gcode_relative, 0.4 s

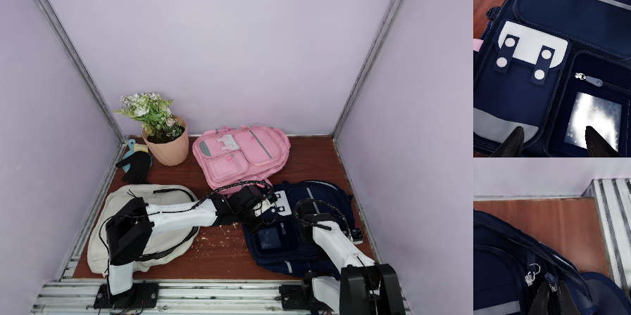R 140 -410 67, 0 -71 -71, -100 0 0, 7. L 240 -146 99, 26 -55 -79, -90 -44 1, 57. Camera -120 -71 876, 64 2 -77, 1 -100 -1

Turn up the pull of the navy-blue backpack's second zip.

T1 G91 G1 X0.0 Y0.0 Z0.0 A0.0 B0.0 C0.0 S0.0
T2 G91 G1 X-4.3 Y-12.0 Z-36.8 A0.1 B0.1 C-2.0 S56.2
